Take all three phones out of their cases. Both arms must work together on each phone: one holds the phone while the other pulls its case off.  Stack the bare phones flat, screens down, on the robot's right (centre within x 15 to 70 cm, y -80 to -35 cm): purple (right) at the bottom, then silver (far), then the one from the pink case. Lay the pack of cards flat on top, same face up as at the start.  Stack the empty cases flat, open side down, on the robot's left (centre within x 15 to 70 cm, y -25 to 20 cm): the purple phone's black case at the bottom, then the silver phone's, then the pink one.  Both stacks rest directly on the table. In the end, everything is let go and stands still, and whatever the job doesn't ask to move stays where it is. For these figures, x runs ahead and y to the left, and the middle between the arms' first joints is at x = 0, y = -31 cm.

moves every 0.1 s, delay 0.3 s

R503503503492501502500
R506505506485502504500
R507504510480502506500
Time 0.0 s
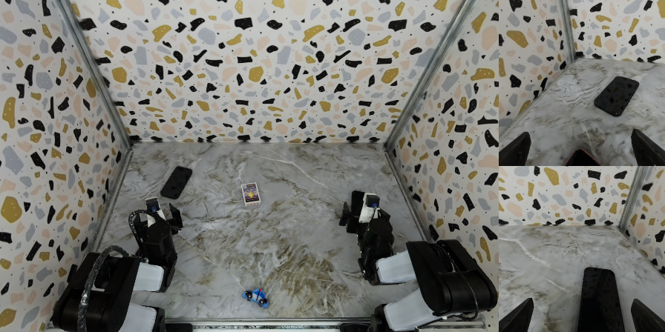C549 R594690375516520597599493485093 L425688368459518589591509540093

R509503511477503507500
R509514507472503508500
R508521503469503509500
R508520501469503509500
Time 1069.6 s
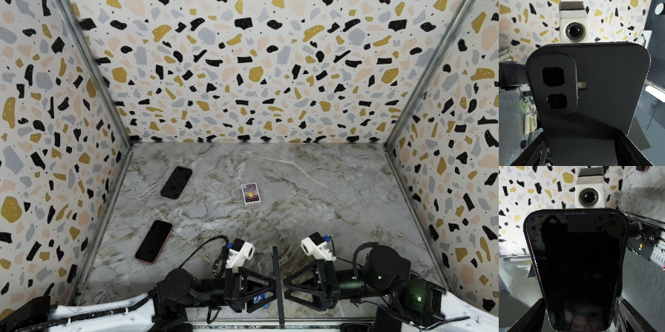C549 R519646295401511496511599497070 L516648295598478499478402500060

R498497501
R499498501
R499498501
hold
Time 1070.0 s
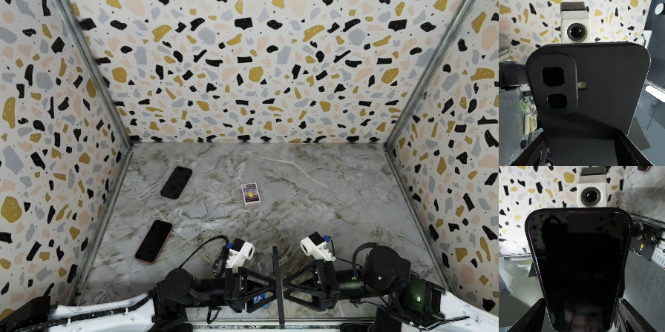C549 R518645295401510497510599497070 L516648295598478499478402500060

hold
hold
hold
R499499500
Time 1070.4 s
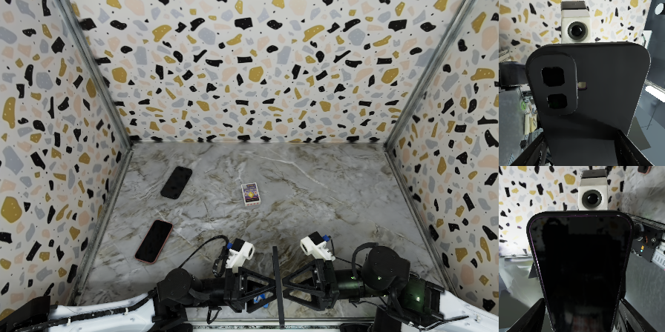C549 R518645295401510498510599497070 L516648295598478499478402500060

hold
hold
hold
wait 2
R499500499
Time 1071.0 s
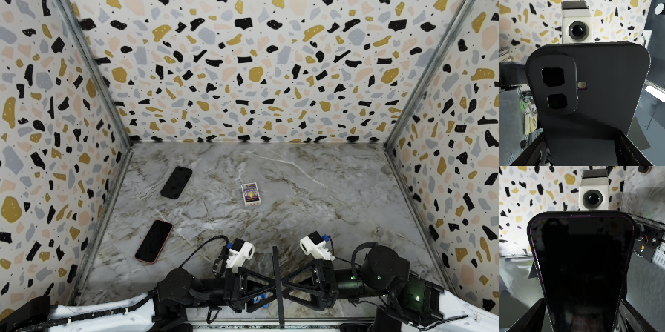C549 R518645295401510497510599497070 L516648295598478499478402500060

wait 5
R500502501
R500502501
R500502500
R500502500
R500503500
R500503500
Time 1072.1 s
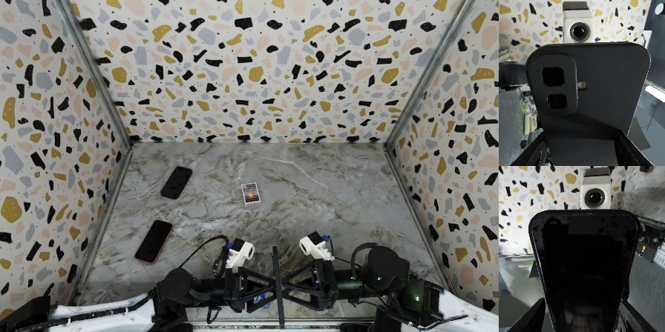C549 R518645295400509497510600498070 L516648295598478499478402500060

R500503500
R500503500
R500503500
R500503500
R500503500
R500503500
R500503500
R500503500
R500503500
R500503500
R500504500
R500502500
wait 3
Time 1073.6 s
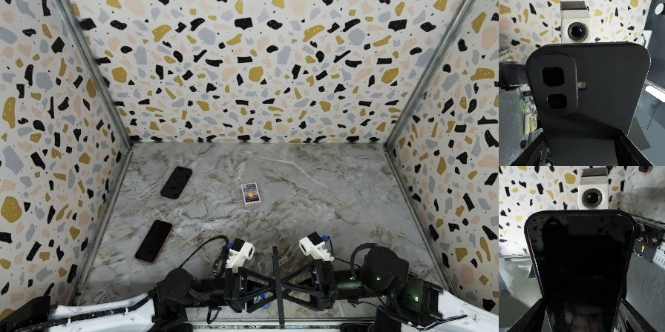C549 R517646295401510497510599497070 L516648295598478499478402500060

hold
R500498500
R500498500
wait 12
R501497500
R501497500
R501497499
R501497499
hold
hold
hold
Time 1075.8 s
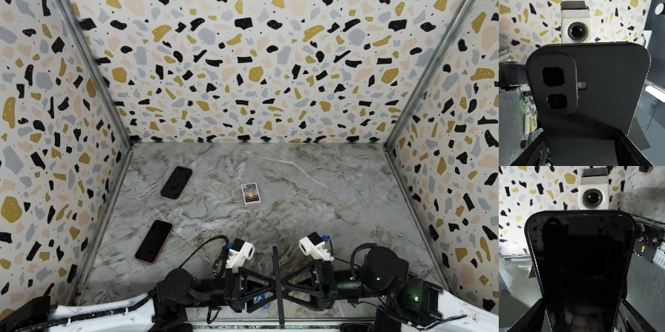C549 R517645295400510497510600498070 L516648295598478499478402500060

hold
hold
hold
hold
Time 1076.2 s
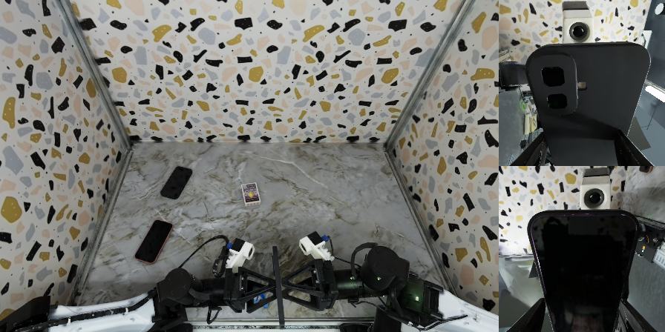C549 R517645295401510497510599498070 L516648295598478499478402500060

hold
hold
hold
hold
hold
hold
hold
hold
hold
R499500500
hold
hold
hold
hold
R499499500
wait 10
R499500500
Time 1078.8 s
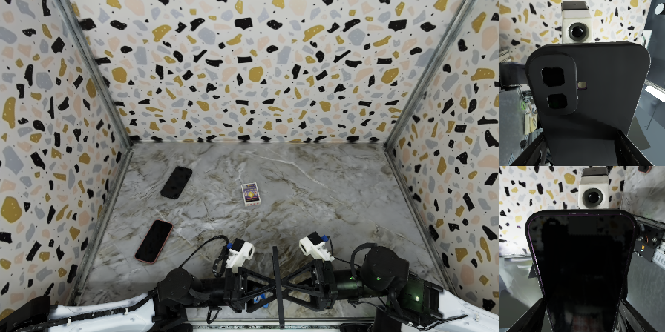C549 R517645295401510497510599497070 L516648295598478499478402500060

hold
hold
hold
hold
hold
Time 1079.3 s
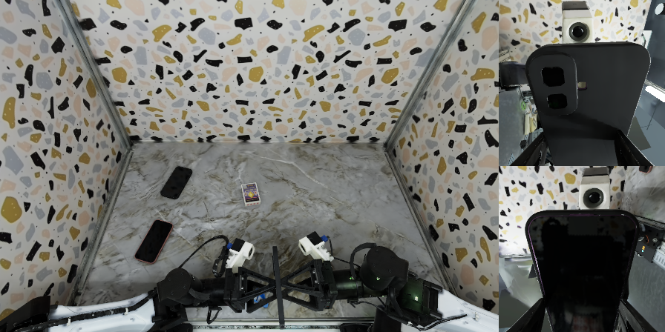C549 R517645295401510497510599498070 L516648295598478499478402500060

hold
R500501500
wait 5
R500502500
R500502500
R500502500
R500502500
R500502500
R500502500
R500503500
R500502500
R500502500
R500503500
R500503500
R500503500
R500503500
R500503500
R500503500
R500504500
R500503500
R500503500
R500503500
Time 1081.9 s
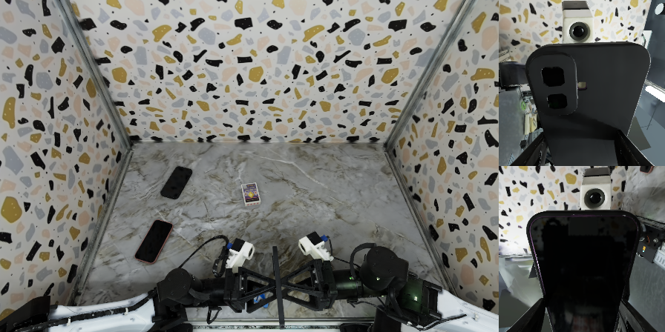C549 R517645295400509497509600498070 L516648295598478499478402500060

R500503500
R500503500
R500503500
R500503500
R500502500
R500502500
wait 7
R501502500
R501502500
R501502500
R501503500
R501502500
R501502500
hold
R500493500
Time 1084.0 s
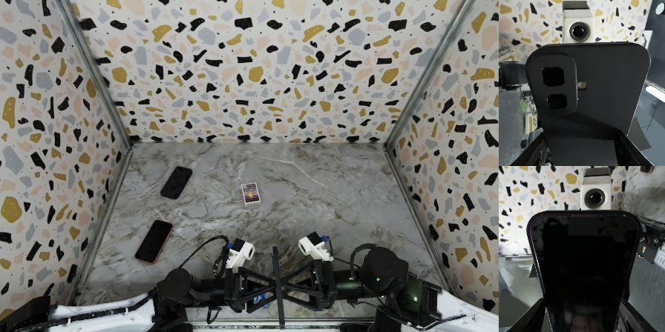C549 R517646295400509497510600498070 L516648295598478498478402500060

R499493500
R499493500
R500493500
R500493501
